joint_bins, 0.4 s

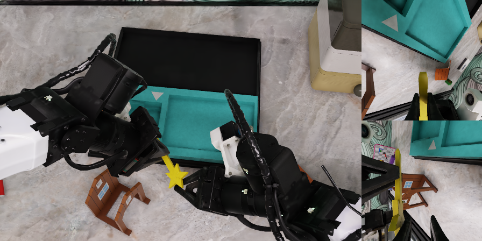R joints 46 75 28 11 -20 59, 199 -13 112, 28 78 -55, 10 -60 -79, 24. L joints -38 88 60 -33 19 -73, 254 32 134, 16 -54 -82, 45 -70 55, 9. Camera -24 -11 731, 50 1 -87, 1 -100 -1

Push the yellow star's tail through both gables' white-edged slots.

128 128 128 128 129 128 66 128 128 128 128 128 128 0
